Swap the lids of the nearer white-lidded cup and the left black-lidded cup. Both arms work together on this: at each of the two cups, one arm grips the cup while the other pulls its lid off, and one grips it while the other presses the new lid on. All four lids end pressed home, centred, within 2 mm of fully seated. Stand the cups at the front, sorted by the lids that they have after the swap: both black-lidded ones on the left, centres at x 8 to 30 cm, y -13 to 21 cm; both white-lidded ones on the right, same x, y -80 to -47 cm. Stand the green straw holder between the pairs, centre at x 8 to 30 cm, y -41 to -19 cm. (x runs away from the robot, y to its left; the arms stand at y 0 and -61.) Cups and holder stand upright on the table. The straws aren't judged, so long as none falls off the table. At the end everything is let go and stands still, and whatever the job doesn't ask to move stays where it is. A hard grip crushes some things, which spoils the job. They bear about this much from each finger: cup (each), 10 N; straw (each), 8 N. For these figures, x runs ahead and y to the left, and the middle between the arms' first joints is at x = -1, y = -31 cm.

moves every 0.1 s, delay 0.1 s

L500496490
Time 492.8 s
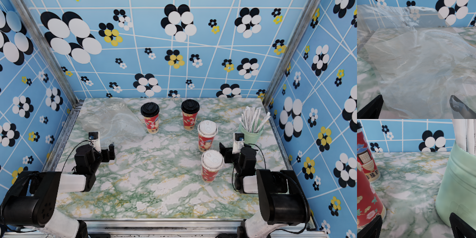C549 R556698380492534594600505507092 L407698382498538592600501501091

L500492480
L501484462502501500500
L501476452503502499500
L519475451505507499500
L536478456505512499500
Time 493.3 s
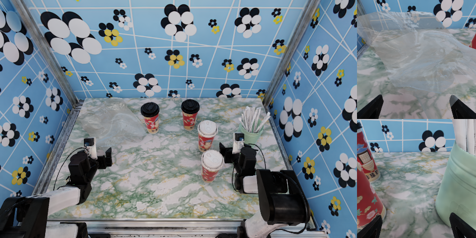C549 R556698380492534594600505507092 L407692371499534594600501501091

L554490471504517499500
L560499483503518499500
L553501494503515499500
L545497498505512498500
L533487501509508497500
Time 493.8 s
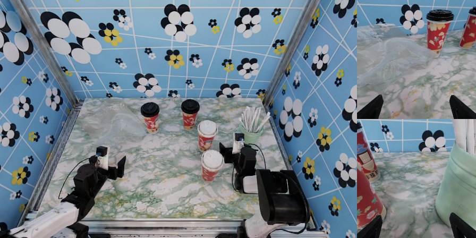C549 R556698380492534594600505507092 L431690360525531592596501474091

L527478503511506496500
L515480503509503496500
L507483503507501497500
L502485504506499497500
L501487503505499497500
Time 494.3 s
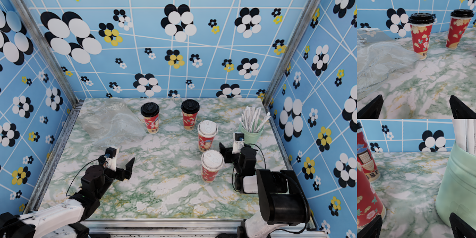C549 R556698380492534594600505507092 L438688360531526592595501468091

L501489503505499498500
L501490503504500498500
L501492502503500498500
L501494501
L501496501
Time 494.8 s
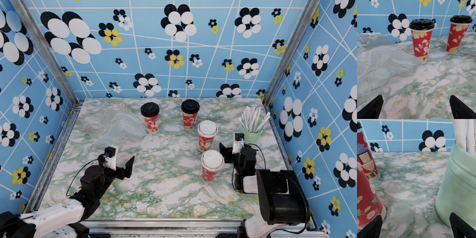C549 R556698380492534594600505507092 L438685361531522593595501468091

L501497501
L501498501
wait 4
L511499503501498500500
L522498506502495500500
L536496515503491499500
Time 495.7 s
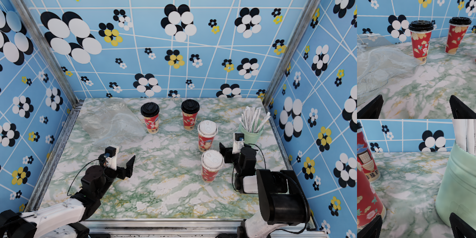C549 R556698380492534594600505507092 L441686361531522592595501468091

L539492525505486499500
L535489542508483498500
L529489553509481498500
L515491558508483498500
L506493558506487499500
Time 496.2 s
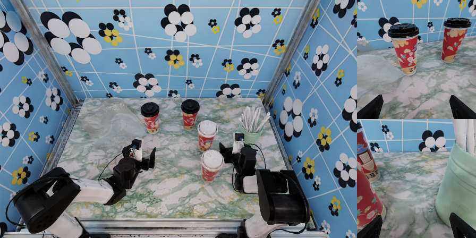C549 R556698380492534594600505507092 L461686374522519596597503477091

L498496550505491501500
L495500546503493502500
L495505535501495504500
L498506527500498504500
L497507516499499504500
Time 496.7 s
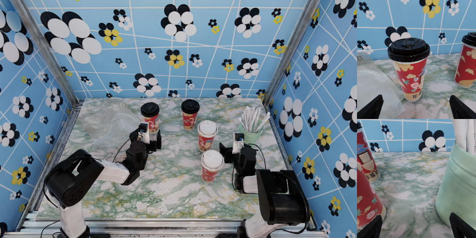C549 R556698380492534594600505507092 L463684393512511599599502488091

L497508508498500504500
L497510503498500504500
L498510502498501504500
L498509502498500504500
L498509501498500504500
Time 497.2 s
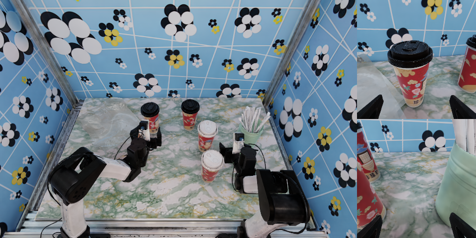C549 R556698380492534594600505507092 L462684396511511599599502489091

L498507501498500504500
L498505501498500503500
L498504501
L499503500
hold
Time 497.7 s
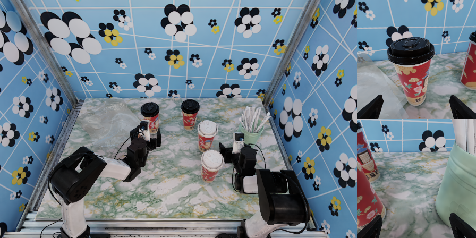C549 R556698380492534594600505507092 L462685396510513599599505489091

hold
hold
hold
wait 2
L501498510502499498500
L501499521503498498500
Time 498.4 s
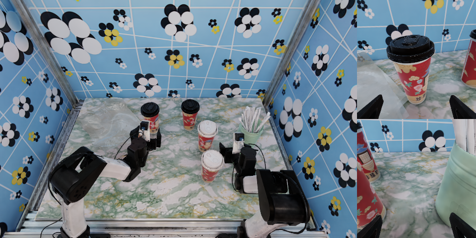C549 R556698380492534594600505507092 L462686396510514599599506489091

L500500535504496497500
L498502542504495497500
L498500541505495497500
L499499537505496497500
L500499529504497497500
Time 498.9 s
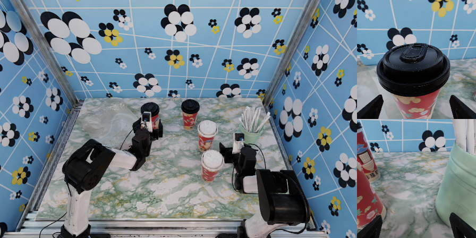C549 R556698380492534594600505507092 L462686411505509599600503495091

L500500523503498498500
L500501513
L500502506
L500504501
L500504500
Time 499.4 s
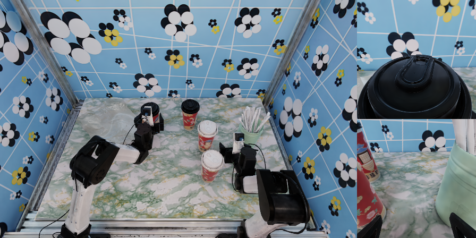C549 R556698380492534594600505507092 L462685418503506600600501497091

L500504500
L500504500
L500504500
L500502500
hold
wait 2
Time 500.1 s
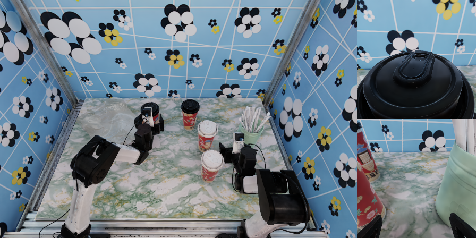C549 R556698380492534594600505507092 L462687418503506600600502497091

L499499500501499499495
L499499500501499499495
L499499500500499499494
L499500500500500500494
L499500500500500500494
L499500500500499500494
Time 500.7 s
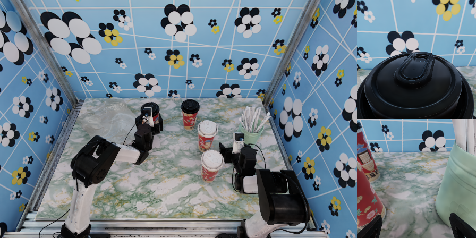C549 R556698380492534594600505507092 L462687418503506600600501497082

L499500500500499500494
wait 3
L501491499501500500507
L501482499501501499500
L510471486503507499500
L518459473504514498500
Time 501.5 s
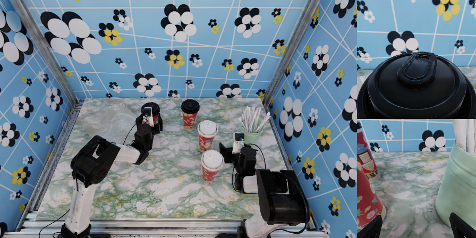C549 R556698380492534594600505507092 L462686418503506600600501497079

L529460454504523498500
L540466442504530499500
L547478433503535499500
L549486429503538500500
L545487425504538500500
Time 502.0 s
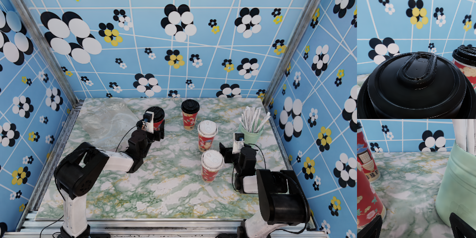C549 R556698380492534594600505507092 L471679401529506595596500471079

L543482422505538499500
L542479419506538498500
L541478417507539497500
L539481416507539497500
L538484415506538497500
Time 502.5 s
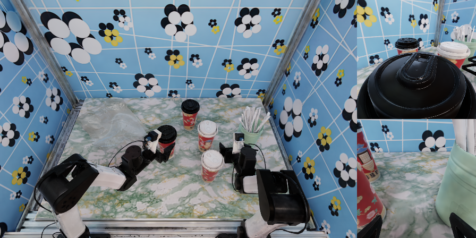C549 R556698380492534594600505507092 L486679374567506574574499432079

L536484414506538497500
L535484413506538497500
L535484414506538496500
L535486414505538496500
L543489418505537496500
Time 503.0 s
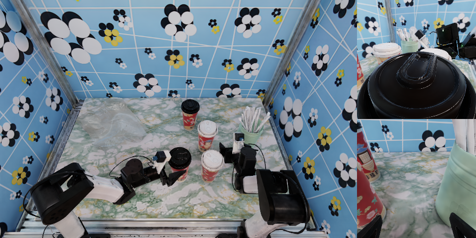C549 R556698380492534594600505507092 L501678344593503536536499407079

L550492423505535497500
R507493491502502500500 L559494443505529497500
R514486481504504499500 L563495461504522497500
R519465474503502496500 L553502477503515499500
R519445475502498493500 L543512484501511501500
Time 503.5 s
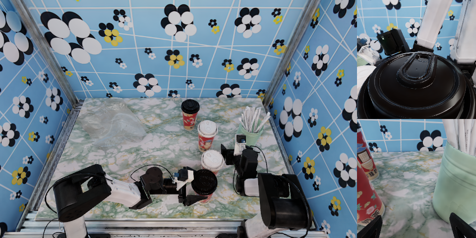C549 R559696377494533594600504505092 L524676321600498499499502400079

R510430481496489488500 L524520488499507504500
R499432487488482485500 L511523491499505506500
R487452476480476483500 L503518492499504505500
R479476460475473482500 L501512493500503503500
R471502437473472481500 L501511493500503503500
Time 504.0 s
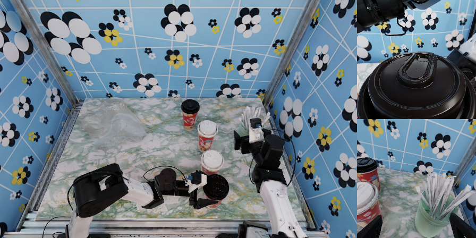C549 R564661373490529595598486515092 L532683319600502494494500400079

R466509424475471481500 L501510493500503503500
R463513414479470482500 L501510493500503503500
R463512409482470482500 L501511493500503503500
R463513410484471483500 L500509494500503503500
R463512413486471484500 L500506494500503502500
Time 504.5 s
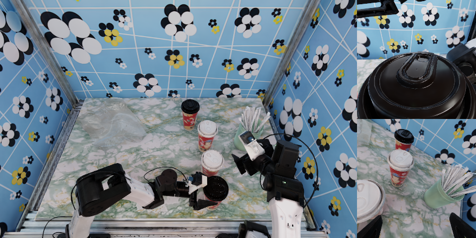C549 R554659343472555579580468551092 L532686319600505493493498400079

R467510422488473486500 L500503494
R471510430489476488500 L500503494
R476508443491480491500 L500503494
R479505452493484493500 L500503494
R485502467495489497500 L500503494
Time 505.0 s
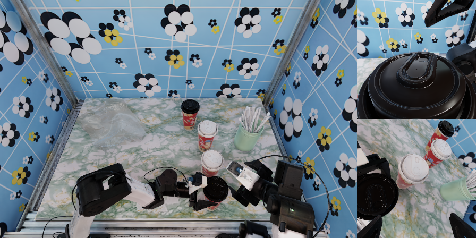C549 R546661320465568565559462572092 L532686319600505492492499400079

R490501479497493499500 L500503495
R495500488498496500500 L500503496
R496498492 L501503497
R495496493 L500503497
R494495494500497502500 L500502498
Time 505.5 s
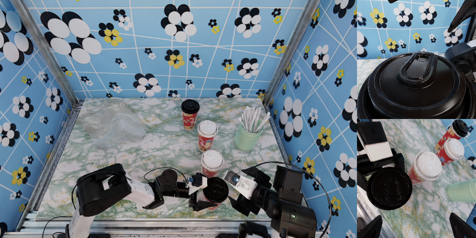C549 R544662316463570561554463576092 L532686318600505491491499400079

R494496496 L500502498
R496498498 L500502499
R498500499 L500502499
L500502499
L500502499
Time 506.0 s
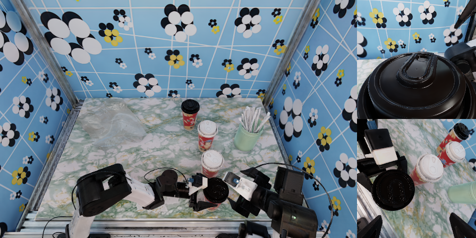C549 R543661315461570560553464577092 L532686318599505491491500400079

L500502499
L500502499
L500502499
hold
R492503501496492500495 L499502500
R484507501492484501495 L499502500
R479511502488479501494 L499502500
R480513504486479500494
R480516504486479499495 L500502500
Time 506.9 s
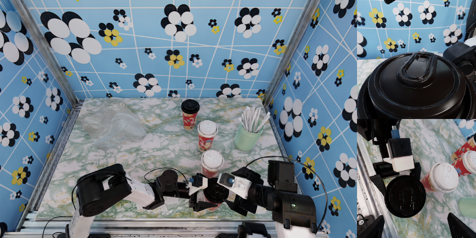C549 R537663314449574544538473589085 L532686318599505491491500400079

R481517504486479498500
R487517504488485497500
R492516503490490497500
R497512503493495498500
R500511502494498498500
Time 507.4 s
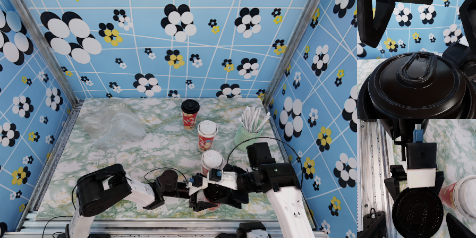C549 R530670315443581514516494599082 L532686318599505491491500400079

R501512501494499497500
R501513500494499497500
R501511499495499497500
R503509499497500498500
R503508498498500498500
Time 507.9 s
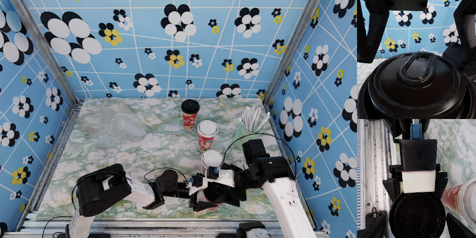C549 R530672316443582509514498599082 L532686318599505491491500400079

R503507497
R503507497498500498500
R504507497498501498500
R503507498498501498500
R503505498
R502503499
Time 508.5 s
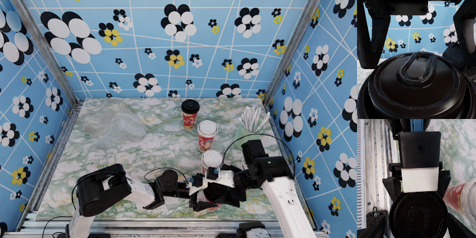C549 R530673316444582508514500599082 L532686318599505491491499400079

hold
hold
hold
R500500499499500500495
R500500499499500500495
R500500499500500500494
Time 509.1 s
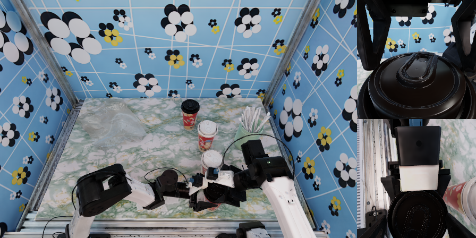C549 R530674316445583509514499599079 L532686318599505491491499400079

R500499498499500500494
R499500498499500500494
R499500498498499500495
R499500497
R500499498
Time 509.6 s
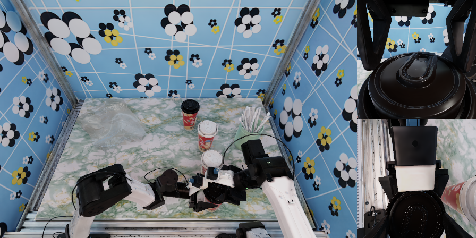C549 R531674316445583509514498599072 L532686318599505490490499400079

R500499498
R500498497504495500507
R499496496508490500500
R499495495512485499500
R499495495515481499500
R499494496518479498500 L499501502
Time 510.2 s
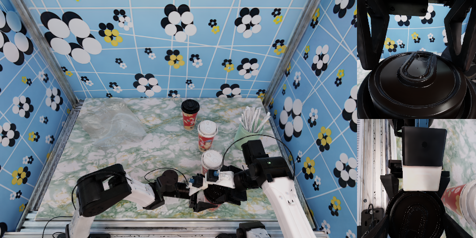C549 R531673316445583509507494600072 L532687317599505490490499401079

R499493495520477498500 L499501502
R499491497516484499500 L499500503
R499490498511492500500 L499500502
R499486501503505502500 L499500503
R499483505499514504500 L499500502
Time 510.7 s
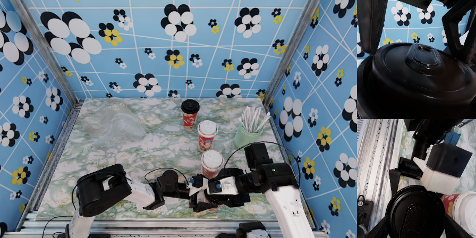C549 R531671314444581514489476596072 L532687317599505490490499401079

R500481508496521505500
R501480511495525506500
R506481510500524506500
R511482510506521504500
R522485508513524502500
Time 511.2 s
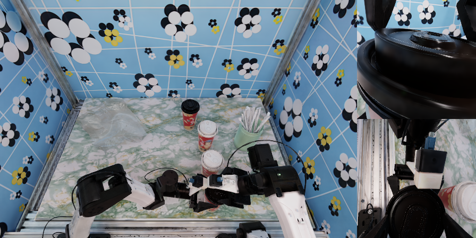C549 R532667314444580520511483598072 L533687317599505490490498401079

R529486507517528501500
R530489505518529499500
R526494504515526498500
R516496506510516499500
R510497508506509499500
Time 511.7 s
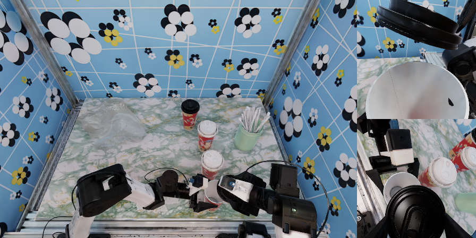C549 R541663313456573552543466584072 L532687317599505490490498401079

R506497509504504500500
R503497508504501500500
R502496508504501499500
R501496508505500500500
R501496508505500500500
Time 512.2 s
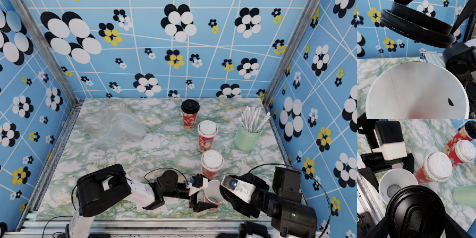C549 R542664313459573555547465581072 L532687317599505490490498401079

R503496507504501499500
R501496505503500499500
R500497503
R500498502
hold
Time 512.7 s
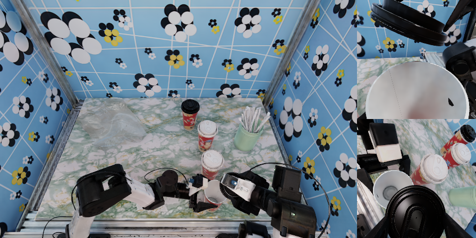C549 R543663315460571557547462580072 L532687317599505490490499400079

hold
hold
hold
hold
hold
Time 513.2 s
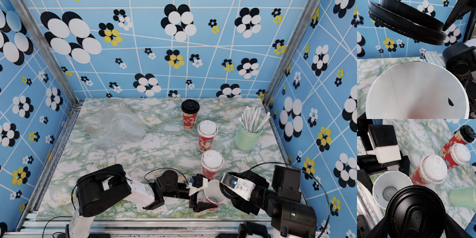C549 R543663315460571557547463580072 L532687317599505490490499400079

hold
hold
hold
R510499508500503501500 L500501500500500500514
R519499517500506502500 L500500500500500500512
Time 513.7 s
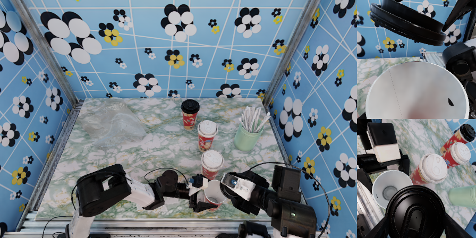C549 R543663315461572558548462579072 L532687317599506490490498401081

R533501531499511504500 L501496500501499498508
R538502540499510505500 L505482503504499493500
R543511546501513505500 L494478505504498492500
R548519551503516505500 L482478506504497493500
R545538547503519505500 L464480507503494495500
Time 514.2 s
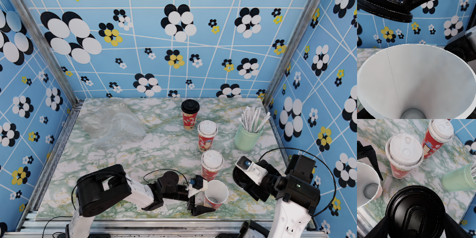C549 R558666328470573561565469570072 L530693317599513490491494401090

R541552542503522506500 L450475511502492496500
R535562535503524505500 L458467531503493493500
R534564532504525504500 L471465550503495491500
R530559528501521504500 L488472559503499492500
R525554525498517506500 L498477556502503493500
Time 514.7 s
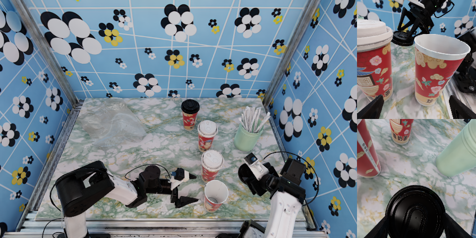C549 R569691339479574565584479551072 L513691329599515502504492400090

R519543520494512507500 L506482543502506494500
R513537514492507507500 L507490534501507496500
R508528508492504506500 L504493524500507497500
R504521505493502505500 L504491520501506497500
R503513504495501503500 L503490511501505497500
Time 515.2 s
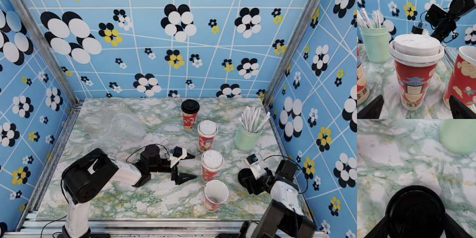C549 R574710343478580556591496542072 L514688348599511502503491400090

R503509504496501502500 L503490504502504497500
R503506504497500501500 L502491499502504497500
R503507503497500501500 L502491499502503497500
R502506501497500501500 L502491500502502497500
R501506499497500501500 L502491501503502497500
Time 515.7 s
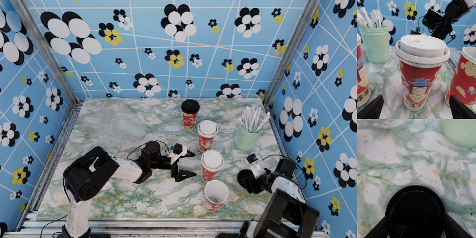C549 R575713344476581553591500541072 L514688349599511500501490401090

R499506497497500501500 L502491501503502497500
R499506497497500501500 L502492501502501497500
R499506497497500501500 L501494501502500498500
R499506497497500501500 L500497501
R499505497497500501500 L500498501
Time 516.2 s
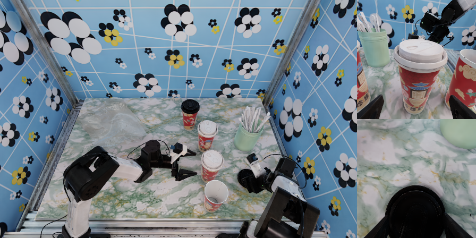C549 R575713345476582553591500541072 L515686349600509498499492400090

R499505496497501501500
R499505495
R498505495
R498505495
R498505495
R498505495
R498505495497501501514 L512500499501502499500
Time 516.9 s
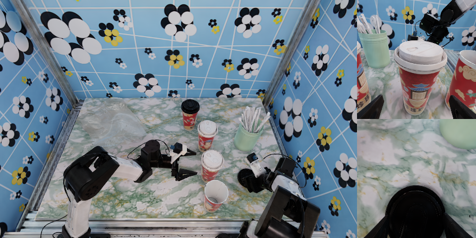C549 R575713345476582553591500541072 L515686349600509498499492400090

R498505495497501501513 L525501497502504498500
R498494496502500499508 L537501494503507497500
R499481499509499496500 L543502489503508497500
R499471499514499493500 L539502487503508497500
R501463503517499490500 L532501489502506497500
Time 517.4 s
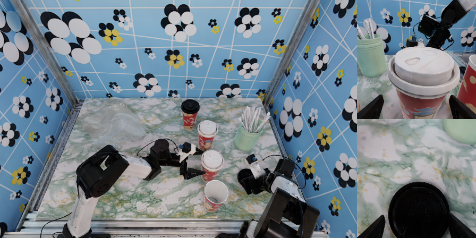C549 R574712343479582554591497541084 L527686349600505491492497400090

R501465505517499490507 L518502493501504499500
R501470505514499491507 L509502495
R501482504509499495500 L503501496
R501488504506499497500 L502502495
R501492504504499499500 L502502495
